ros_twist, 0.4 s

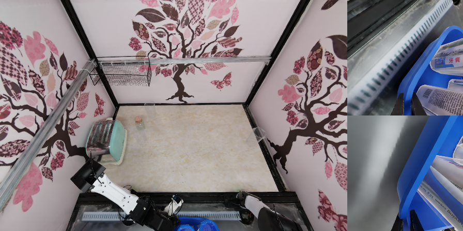R -283 -105 79, 28 31 -91, 85 36 39, 9. L -91 50 61, -5 -64 -77, -60 -60 53, 10. Camera -124 50 910, 63 2 -77, 0 -100 -2

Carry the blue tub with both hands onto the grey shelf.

right_twist: {linear: {x: -0.002, y: 0.002, z: -0.002}, angular: {x: 0.02, y: 0.03, z: -0.03}}
right_gripper: {position: 0.000}
left_twist: {linear: {x: 0.003, y: 0.010, z: -0.018}, angular: {x: 0.04, y: -0.04, z: -0.01}}
left_gripper: {position: 0.000}
